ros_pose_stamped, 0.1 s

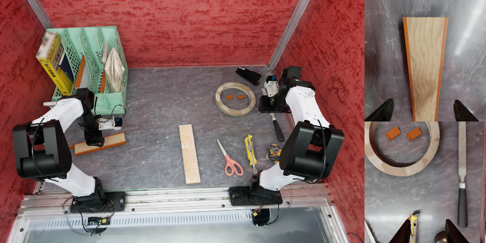R 325 -386 153, 37 -1 -93, -1 -100 0, 40. L 259 330 71, 1 0 -100, -97 -26 -1, 73. Camera -164 -1 848, 53 -3 -85, -4 -100 1
right_pose: {position: {x: 0.3254, y: -0.3862, z: 0.1530}, orientation: {x: 0.982, y: -0.006, z: 0.187, w: 0.002}}
right_gripper: {position: 0.0398}
left_pose: {position: {x: 0.2594, y: 0.3295, z: 0.0714}, orientation: {x: -0.793, y: 0.610, z: -0.003, w: 0.003}}
left_gripper: {position: 0.0735}

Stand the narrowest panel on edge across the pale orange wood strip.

right_pose: {position: {x: 0.3253, y: -0.3864, z: 0.1529}, orientation: {x: 0.982, y: -0.007, z: 0.187, w: 0.002}}
right_gripper: {position: 0.0400}
left_pose: {position: {x: 0.2574, y: 0.3286, z: 0.0491}, orientation: {x: -0.795, y: 0.607, z: 0.000, w: 0.001}}
left_gripper: {position: 0.0736}
